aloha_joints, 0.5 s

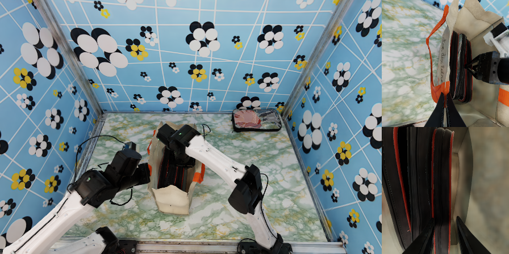R joints 51 125 128 -86 7 54, 296 28 173, 17 3 -99, -6 -100 -4, 39. L joints -38 57 62 -55 -8 -45, 227 158 241, 58 -28 -76, 4 -93 37, 3. Camera -101 -17 914, 63 1 -78, 2 -100 -1
[-0.669, 0.990, 1.085, -0.966, -0.147, -0.778, 0.04, 0.898, 2.180, 2.239, -1.497, 0.119, 0.946, 0.42]

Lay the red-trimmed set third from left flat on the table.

[-0.669, 0.990, 1.085, -0.966, -0.147, -0.778, 0.00, 0.891, 2.199, 2.219, -1.481, 0.133, 0.940, 0.43]
